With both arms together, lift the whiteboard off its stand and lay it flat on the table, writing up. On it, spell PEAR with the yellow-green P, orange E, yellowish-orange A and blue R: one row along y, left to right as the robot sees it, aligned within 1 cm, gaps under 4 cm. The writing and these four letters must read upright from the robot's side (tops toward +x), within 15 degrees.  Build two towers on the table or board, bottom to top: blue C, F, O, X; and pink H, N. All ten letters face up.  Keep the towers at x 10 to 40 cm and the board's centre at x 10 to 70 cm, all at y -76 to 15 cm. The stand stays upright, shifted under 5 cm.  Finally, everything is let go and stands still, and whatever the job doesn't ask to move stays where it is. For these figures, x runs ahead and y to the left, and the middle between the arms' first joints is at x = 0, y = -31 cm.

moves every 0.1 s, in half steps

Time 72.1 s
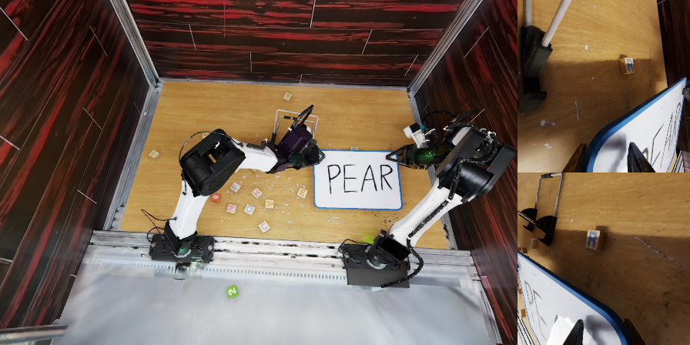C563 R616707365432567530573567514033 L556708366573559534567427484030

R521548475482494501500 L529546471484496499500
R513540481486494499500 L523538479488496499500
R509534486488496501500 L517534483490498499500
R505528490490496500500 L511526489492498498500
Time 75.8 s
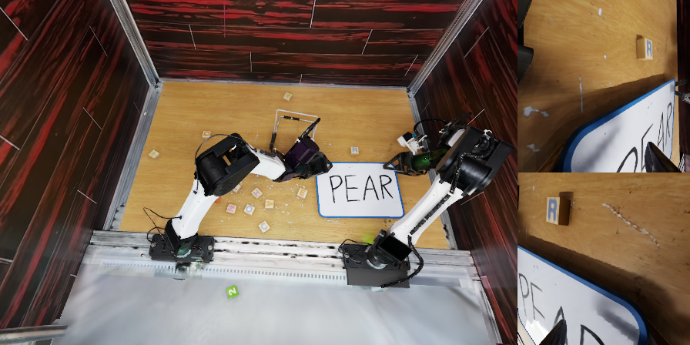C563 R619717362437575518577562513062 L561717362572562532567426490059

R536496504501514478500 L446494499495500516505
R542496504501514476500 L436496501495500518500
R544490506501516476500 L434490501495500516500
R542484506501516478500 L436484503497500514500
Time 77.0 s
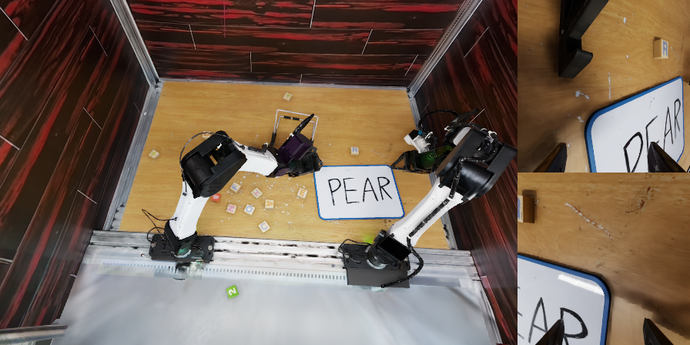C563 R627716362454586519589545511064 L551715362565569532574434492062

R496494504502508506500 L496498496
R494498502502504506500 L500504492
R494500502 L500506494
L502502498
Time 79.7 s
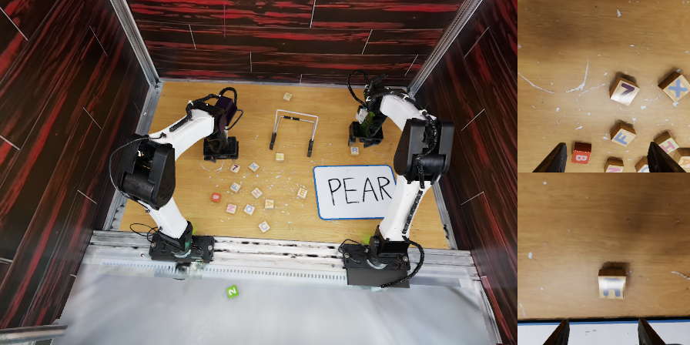C563 R591710382496600501600504493056 L470702360504600504600496503062

R513536513499504488500 L457502480491506510500
R514530507498502490500 L471502479492504508500
R512528503496502490500 L479502481494502508500
R512528501496502490500 L483502485494500506500
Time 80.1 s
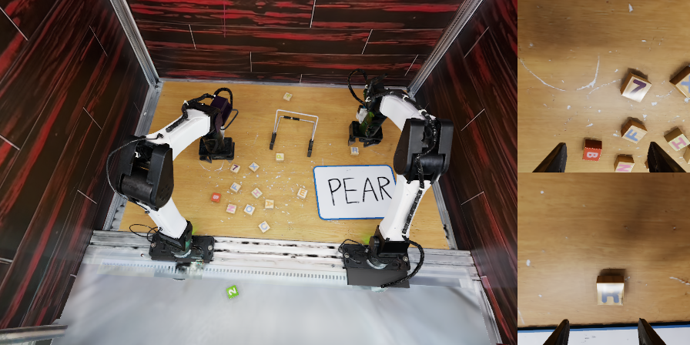C563 R591711383496600503600504492056 L467702359503600503600497500062

R512528501496502490500 L485502487494500506500
R512528501496502490500 L485504487494498506500
R510524500496502492500 L485504487494498506500
R508514500498500494500 L487502489494498506500
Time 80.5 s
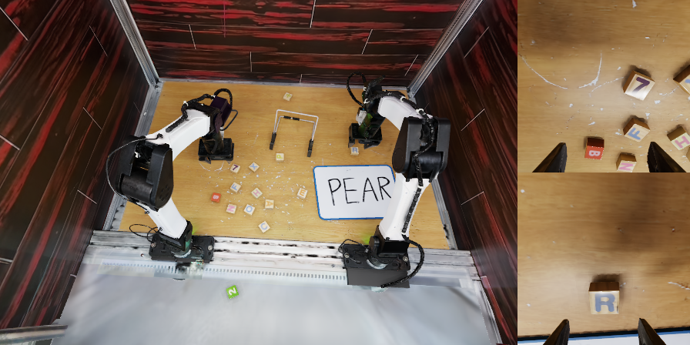C563 R592714383500600501600500491056 L467702358502600502600498500062

R504504502 L492502492496498504500
L496500494
hold
hold
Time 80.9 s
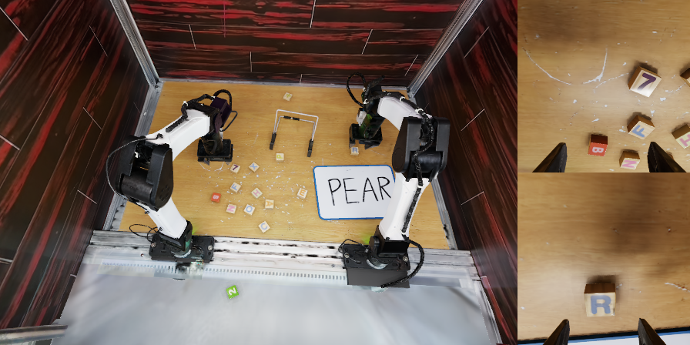C563 R593714383501600501600499491056 L466702357500600500600500500062

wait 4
R496512502
R496524504
R496532504
R498538502500502500500
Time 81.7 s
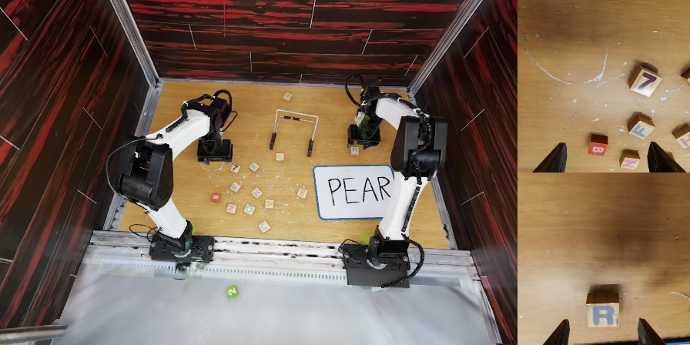C563 R593717384501600501600499492056 L466702357500600500600500501062

R498532498
R498526498
R500516498
R500510498
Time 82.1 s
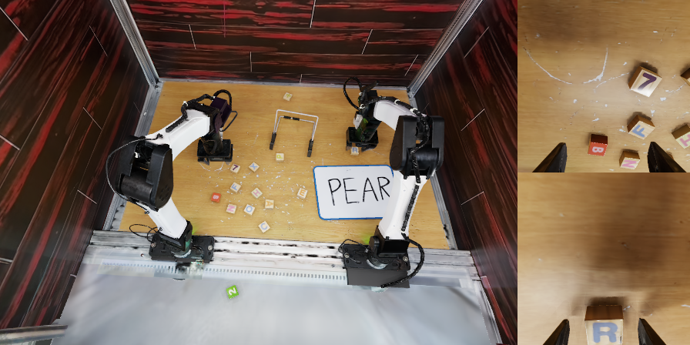C563 R592720384501600501600499492056 L466702357500600500600500501062

R500508496
R500506494
R500506492
R500506492
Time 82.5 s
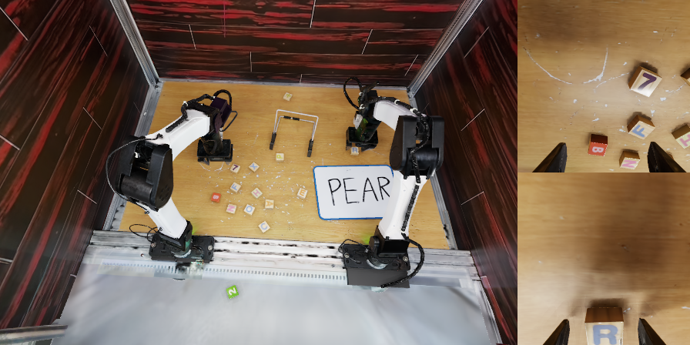C563 R592721384501600502600499491056 L466702357500600500600500501062

R500506494
R500502498
hold
R500502498498500500460
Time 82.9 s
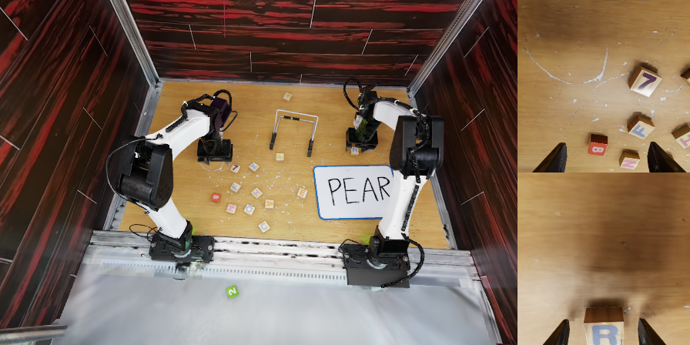C563 R592721384501600501600499491056 L466702357500600500600500501062

R500502498498500500460
R500500498498500500464
R500500500500500500472
R500500500500500500472
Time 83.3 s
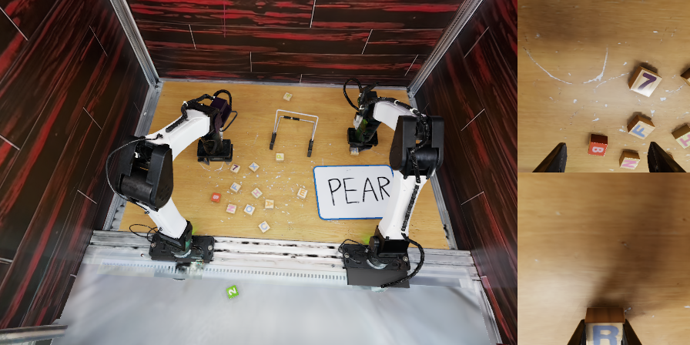C563 R592721384501600501600499491028 L466702357500600500600500501062

R500500500500500500472
R500484500
R500468498
R507430478
R512396463
R524398421504498500490
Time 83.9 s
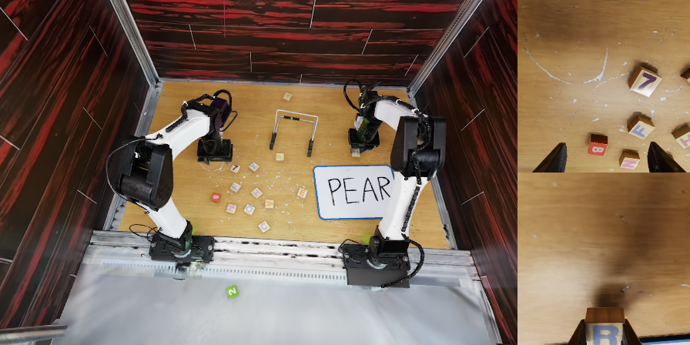C563 R592717379501600497600499491028 L466702357500600500600500501062

R534412382508496500490
R546450347504496500490
R548476345504494500490
R547488359508490500490
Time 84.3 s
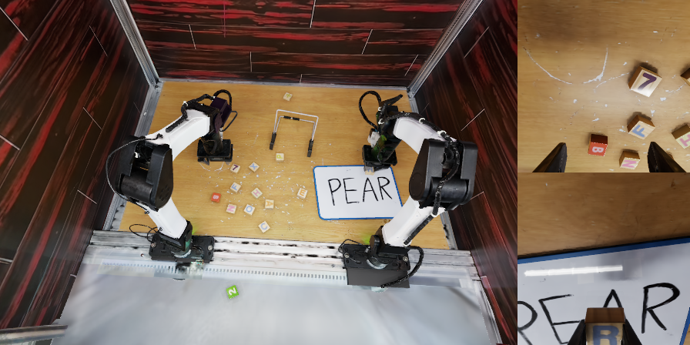C563 R599710353501600494599499490028 L466702357500600500600500501062

R545488368512488499490
R544490376514488499490
R542496380514488499490
R531514406512486499490
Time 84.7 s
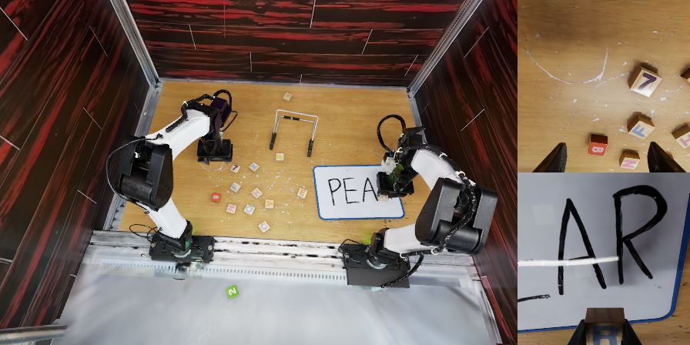C563 R606711329500600496599499490028 L466702357500600500600500501062

R525532431508486498490
R514536469508486498490
R510530496510488498490
R509518516512492497490
